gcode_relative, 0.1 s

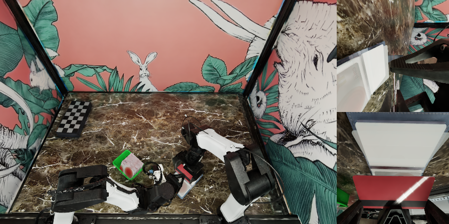R 187 -147 71, -30 30 -91, -69 -73 -2, 85. L 176 -141 66, 66 -64 -38, 27 -27 92, 7. Camera -128 -75 881, 63 -1 -77, 0 -100 1

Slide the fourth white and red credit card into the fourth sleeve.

T1 G91 G1 X0.0 Y0.0 Z0.0 A0.0 B0.0 C0.0 S80.6
T2 G91 G1 X-1.1 Y1.7 Z1.1 A0.0 B0.0 C0.5 S12.3
